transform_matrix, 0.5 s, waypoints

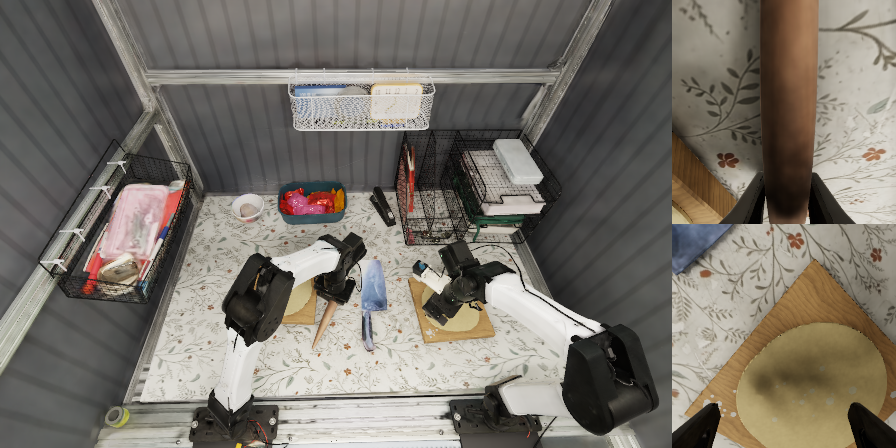R 262 -220 79, 26 9 -96, 70 -70 13, 88. L 302 65 19, -2 2 -100, -42 -91 -1, 27. Camera -117 65 882, 63 -1 -77, -2 -100 -1
right matrix: 0.661 0.703 0.263 0.262 0.709 -0.700 0.088 -0.220 0.246 0.128 -0.961 0.079; gripper: 0.088
left matrix: 0.909 -0.417 -0.023 0.302 -0.416 -0.909 0.019 0.065 -0.029 -0.007 -1.000 0.019; gripper: 0.027

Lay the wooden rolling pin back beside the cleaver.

right matrix: 0.662 0.703 0.262 0.262 0.709 -0.700 0.088 -0.220 0.245 0.127 -0.961 0.079
left matrix: 0.986 -0.169 -0.014 0.304 -0.169 -0.986 0.009 0.048 -0.016 -0.007 -1.000 0.040; gripper: 0.016
